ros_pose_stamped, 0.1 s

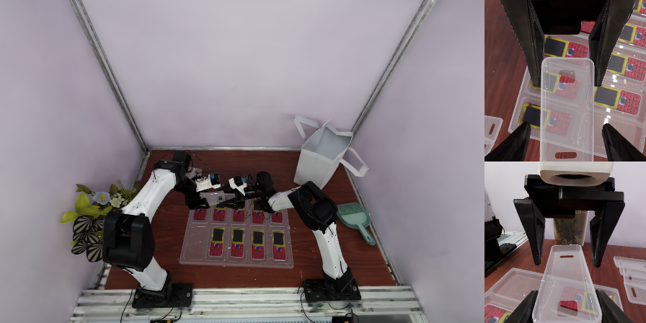R 320 104 151, -18 98 0, 98 18 0, 55. L 310 165 163, 7 -52 -85, -98 -17 3, 73. Camera -127 56 903, 65 -5 -76, -4 -100 3
right_pose: {position: {x: 0.3204, y: 0.1037, z: 0.1510}, orientation: {x: -0.453, y: -0.544, z: -0.451, w: 0.544}}
right_gripper: {position: 0.0546}
left_pose: {position: {x: 0.3099, y: 0.1646, z: 0.1631}, orientation: {x: 0.739, y: -0.617, z: 0.198, w: 0.183}}
left_gripper: {position: 0.0729}

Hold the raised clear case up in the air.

right_pose: {position: {x: 0.3211, y: 0.1003, z: 0.1509}, orientation: {x: -0.453, y: -0.544, z: -0.451, w: 0.544}}
right_gripper: {position: 0.0135}
left_pose: {position: {x: 0.3098, y: 0.1646, z: 0.1631}, orientation: {x: 0.739, y: -0.617, z: 0.198, w: 0.183}}
left_gripper: {position: 0.0742}
